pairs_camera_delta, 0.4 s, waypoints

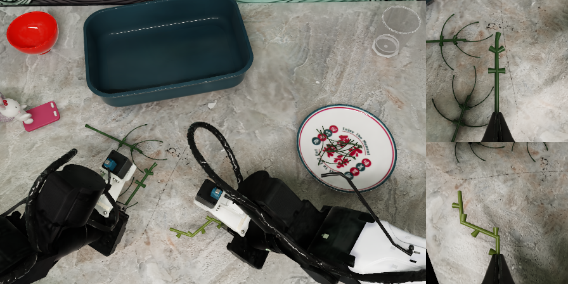R 26 142 654, -52 11 85, 46 -79 39, 4. L -161 117 664, 30 -5 95, 86 45 -24, 4. Camera 716, -1 -45 -89

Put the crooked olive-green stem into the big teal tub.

R: position x=-5 y=-54 z=+5 rotation rx=+0.1 ry=-1.5 rz=-2.4 grip=-4 | L: position x=+0 y=+0 z=+0 rotation rx=+0.0 ry=+0.0 rz=+0.0 grip=-4
